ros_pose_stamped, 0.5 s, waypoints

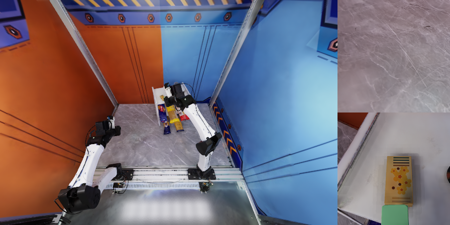R 429 -52 383, 70 43 -57, 52 -86 -1, 18. L 285 344 210, 72 10 -69, 14 -99 0, 44. Camera -127 -67 890, 65 0 -76, -1 -100 -1
right_pose: {position: {x: 0.4294, y: -0.0523, z: 0.3825}, orientation: {x: -0.854, y: -0.235, z: -0.446, w: 0.130}}
right_gripper: {position: 0.0184}
left_pose: {position: {x: 0.2847, y: 0.3438, z: 0.2104}, orientation: {x: -0.916, y: -0.063, z: -0.394, w: 0.026}}
left_gripper: {position: 0.0443}

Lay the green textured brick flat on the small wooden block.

right_pose: {position: {x: 0.4363, y: -0.0544, z: 0.4017}, orientation: {x: -0.840, y: -0.221, z: -0.478, w: 0.130}}
right_gripper: {position: 0.0000}
left_pose: {position: {x: 0.2846, y: 0.3436, z: 0.2102}, orientation: {x: -0.917, y: -0.062, z: -0.394, w: 0.029}}
left_gripper: {position: 0.0447}
